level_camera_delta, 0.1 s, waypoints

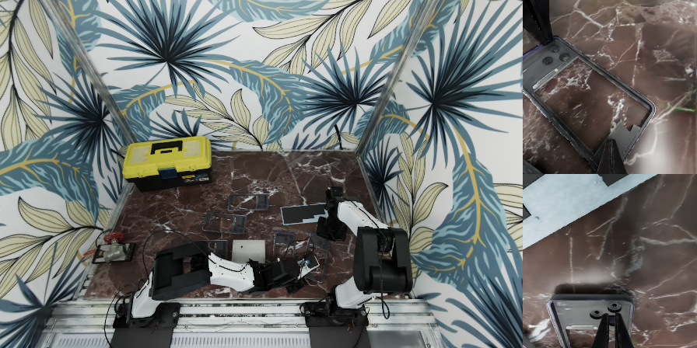R 252 845 361, 1 100 1, 94 0 -34, 5. L 158 860 236, 74 61 28, 35 0 -94, 0. Camera 878, 0 78 62, 100 0 0

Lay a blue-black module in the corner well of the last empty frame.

R501509495498500500497 L497505499500500503500
